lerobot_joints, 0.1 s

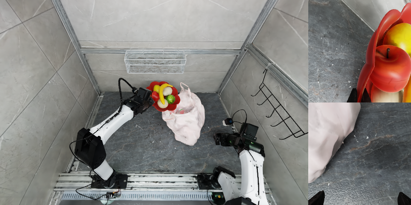R joints -27 46 40 -51 -18 -24, 216 -360 167, 60 2 -80, 4 -100 0, 92. L joints -31 94 82 -31 -9 -62, 417 86 249, 70 -24 -67, 33 -73 60, 4. Camera -116 54 872, 65 0 -76, 0 -100 1
{"right_j1.pos": -27.2, "right_j2.pos": 45.6, "right_j3.pos": 40.2, "right_j4.pos": -50.8, "right_j5.pos": -17.5, "right_j6.pos": -24.1, "right_grip.pos": 99, "left_j1.pos": -31.2, "left_j2.pos": 93.7, "left_j3.pos": 82.1, "left_j4.pos": -31.1, "left_j5.pos": -9.4, "left_j6.pos": -62.3, "left_grip.pos": 4}

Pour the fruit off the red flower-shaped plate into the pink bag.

{"right_j1.pos": -27.2, "right_j2.pos": 45.6, "right_j3.pos": 40.2, "right_j4.pos": -50.8, "right_j5.pos": -17.5, "right_j6.pos": -24.1, "right_grip.pos": 100, "left_j1.pos": -33.8, "left_j2.pos": 93.7, "left_j3.pos": 84.4, "left_j4.pos": -32.6, "left_j5.pos": -18.3, "left_j6.pos": -59.1, "left_grip.pos": 0}
